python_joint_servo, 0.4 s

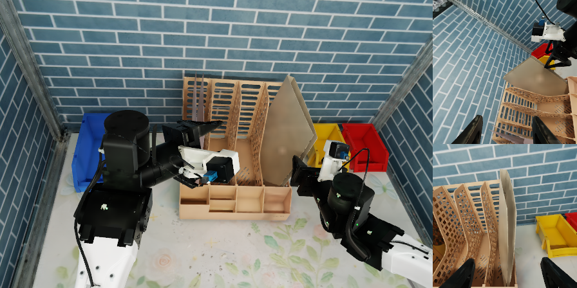R joints 33 84 56 14 33 13, 424 -135 264, 98 -1 -21, -3 -100 -9, 70. L joints -9 78 85 -19 49 66, 353 119 435, 52 -85 -13, -51 -18 -84, 52. Camera 2 200 861, 62 -14 -77, -9 -99 10
right.servo_j([0.578, 1.472, 0.980, 0.249, 0.576, 0.230])
right.gripper.move(0.070)
left.servo_j([-0.154, 1.358, 1.492, -0.329, 0.859, 1.158])
left.gripper.move(0.052)

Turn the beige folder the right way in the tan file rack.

right.servo_j([0.467, 1.641, 1.081, 0.343, 0.430, 0.199])
